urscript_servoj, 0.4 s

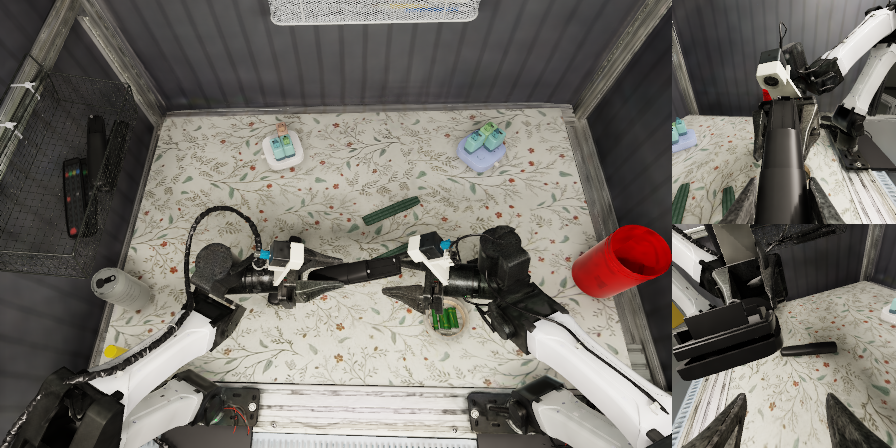R joints 24 65 28 15 -55 -7, 213 -55 198, 13 97 -21, 96 -17 -20, 57. L joints -25 70 24 51 62 -3, 204 43 240, 4 -100 2, -100 -4 -1, 33. Camera -1 -3 868, 42 7 -90, 2 -100 -6
servoj([0.4108, 1.1317, 0.4943, 0.2539, -0.9655, -0.1283]) # right
rq_move(95) # right
servoj([-0.4426, 1.2288, 0.4129, 0.8868, 1.0766, -0.0526]) # left
rq_move(161) # left

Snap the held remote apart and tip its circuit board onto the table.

servoj([0.4129, 1.3300, 0.4437, 0.9045, -1.1679, 0.0116]) # right
rq_move(93) # right
rq_move(255) # left
